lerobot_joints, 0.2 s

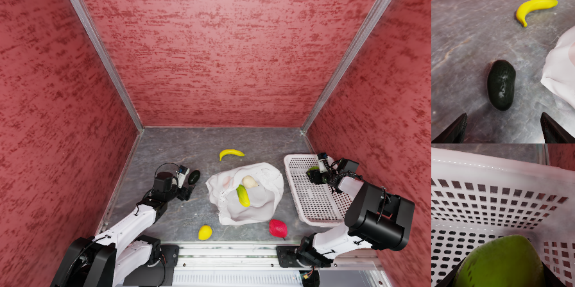R joints -34 95 47 -5 -21 -33, 360 -472 61, 67 -3 -74, 8 -99 11, 64. L joints -13 65 20 6 13 9, 290 197 75, 68 -38 -63, -49 -87 1, 79. Camera -51 57 799, 63 0 -77, 0 -100 1
{"right_j1.pos": -33.8, "right_j2.pos": 94.6, "right_j3.pos": 47.3, "right_j4.pos": -4.8, "right_j5.pos": -21.2, "right_j6.pos": -32.7, "right_grip.pos": 71, "left_j1.pos": -13.1, "left_j2.pos": 65.2, "left_j3.pos": 19.7, "left_j4.pos": 5.8, "left_j5.pos": 12.8, "left_j6.pos": 9.1, "left_grip.pos": 87}

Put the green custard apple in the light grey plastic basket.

{"right_j1.pos": -33.3, "right_j2.pos": 96.5, "right_j3.pos": 45.0, "right_j4.pos": -1.0, "right_j5.pos": -21.0, "right_j6.pos": -31.2, "right_grip.pos": 66, "left_j1.pos": -13.1, "left_j2.pos": 65.2, "left_j3.pos": 19.7, "left_j4.pos": 5.8, "left_j5.pos": 12.8, "left_j6.pos": 9.1, "left_grip.pos": 86}
